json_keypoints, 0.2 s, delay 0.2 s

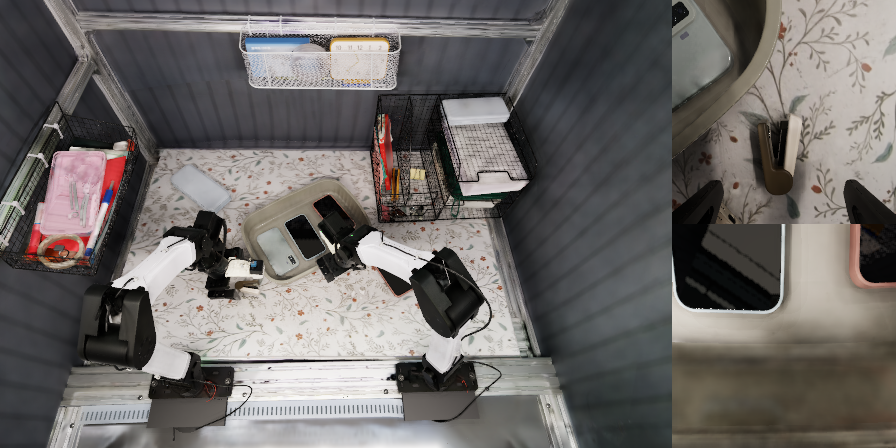R 302 -72 43, 24 12 -96, 52 -85 3, 88. L 244 207 62, -3 -34 -94, -100 7 1, 83. Camera -117 -31 992, 50 -3 -87, -3 -100 2
{"right": {"points": [273.1, -86.0, 158.8, 274.0, -25.7, 41.9, 330.3, -118.1, 44.7]}, "left": {"points": [248.0, 247.3, 174.9, 192.6, 210.3, 62.6, 295.4, 202.8, 61.6]}}

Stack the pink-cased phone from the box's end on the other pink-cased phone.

{"right": {"points": [311.1, -83.8, 163.9, 307.9, -18.0, 49.8, 375.6, -103.0, 50.7]}, "left": {"points": [248.0, 247.4, 174.8, 192.9, 210.7, 62.4, 295.0, 203.3, 61.3]}}
